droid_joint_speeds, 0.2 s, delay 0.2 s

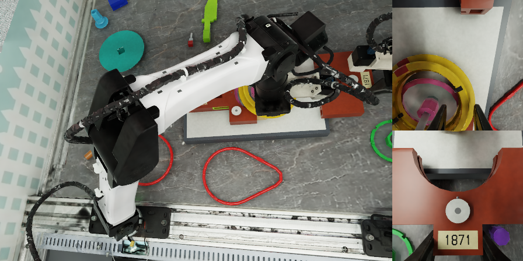R joints -3 110 72 -56 -31 -99, 332 -236 57, -2 52 -86, 100 6 1, 50. L joints -51 121 100 -65 3 37, 267 -27 85, 3 -8 -100, -100 -6 -3, 29. Camera -1 3 712, 31 21 -93, 7 -98 -20

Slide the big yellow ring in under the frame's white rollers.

[0.00, 0.00, 0.00, 0.00, 0.00, 0.00, 0.89, 0.00, 0.00, 0.01, 0.00, 0.00, 0.00, 0.69]
